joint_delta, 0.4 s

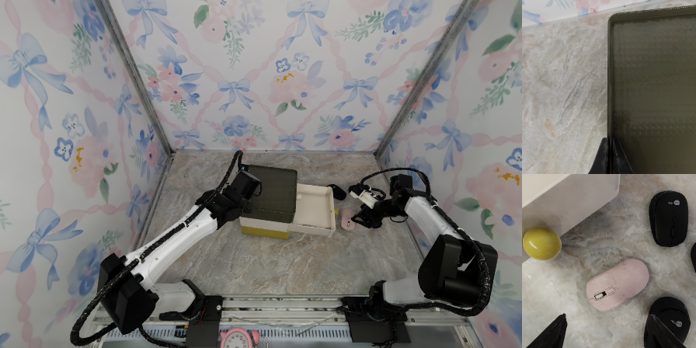R joints -14 84 58 -49 -25 -57, 307 -309 114, 33 36 -87, 72 -69 -1, 72. L joints -38 74 67 -45 -25 -19, 309 151 223, 69 -2 -72, -14 -98 -11, 5. Camera -112 85 859, 64 -1 -77, 0 -100 1

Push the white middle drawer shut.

R591473382686337525490 L500500500500500500495
